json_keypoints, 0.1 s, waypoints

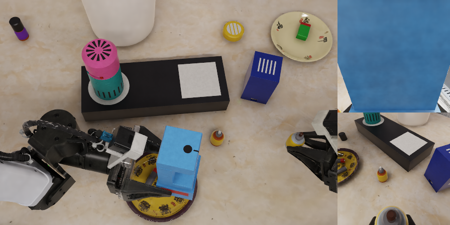R 220 -251 131, 50 74 -46, 82 -57 -3, 27. L 161 -12 162, -23 -97 -1, -97 23 3, 64. Camera 3 -2 745, 41 -2 -91, -1 -100 2
{"right": {"points": [160.3, -338.9, 186.5, 200.5, -237.2, 131.8, 238.9, -264.2, 130.2]}, "left": {"points": [188.7, 104.4, 162.8, 120.1, -2.7, 163.2, 201.9, -22.0, 160.6]}}

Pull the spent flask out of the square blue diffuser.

{"right": {"points": [177.3, -358.4, 164.6, 241.6, -270.1, 114.0, 256.5, -283.4, 113.8]}, "left": {"points": [176.7, 140.7, 163.2, 124.8, 30.4, 162.8, 166.8, 19.2, 161.7]}}
